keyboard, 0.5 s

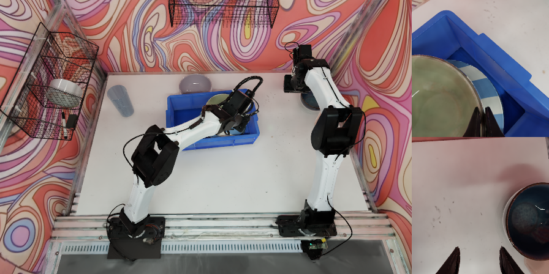R 364 775 652, 17 90 40, 98 -12 -14, 42. L 127 786 515, 35 76 54, 80 6 -60, 7. Camera 896, -1 88 48, 100 1 0

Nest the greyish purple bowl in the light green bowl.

L> r1 z23
